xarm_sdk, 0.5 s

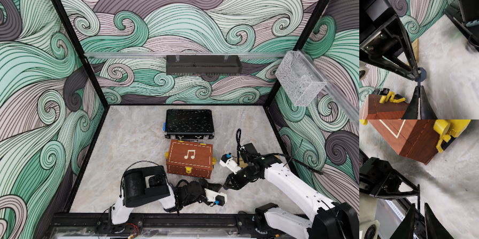R 145 -171 89, -2 49 -87, 53 -73 -43, 19. L 147 -137 63, 38 -88 -27, -70 -9 -70, 5. Camera -139 40 871, 65 1 -76, 0 -100 0
right.set_servo_cartesian([144.6, -170.8, 88.7, -153.7, -14.1, 28.9])
right.set_gripper_position(172)
left.set_servo_cartesian([146.7, -137.0, 62.9, -111.2, -41.0, -142.3])
left.set_gripper_position(42)

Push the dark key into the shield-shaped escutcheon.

right.set_servo_cartesian([144.1, -169.3, 88.7, -153.5, -14.2, 28.9])
right.set_gripper_position(0)
left.set_servo_cartesian([146.9, -136.7, 62.6, -111.2, -41.0, -142.4])
left.set_gripper_position(0)
